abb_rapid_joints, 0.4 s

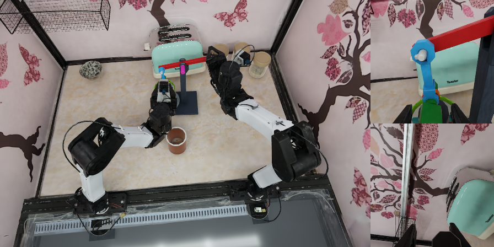R joints 23 86 55 29 13 76, 461 -173 309, 99 13 -3, 0 -25 -97, 40. L joints -47 111 53 57 -47 4, 411 23 192, 100 -3 -1, -3 -99 -10, 43. Camera -133 -28 915, 45 -3 -89, -8 -100 -1
T_ROB_R: MoveAbsJ [22.6,86.3,54.6,29.4,13.4,76.2], vmax, fine, tool0;
T_ROB_R: g_MoveTo 39.9;
T_ROB_L: MoveAbsJ [-46.7,111.3,52.5,57.4,-46.6,4.3], vmax, fine, tool0;
T_ROB_L: g_MoveTo 42.7;

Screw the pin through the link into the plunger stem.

T_ROB_R: g_MoveTo 40.0;
T_ROB_L: MoveAbsJ [-46.4,111.1,51.7,57.9,-45.6,-42.6], vmax, fine, tool0;
T_ROB_L: g_MoveTo 43.9;
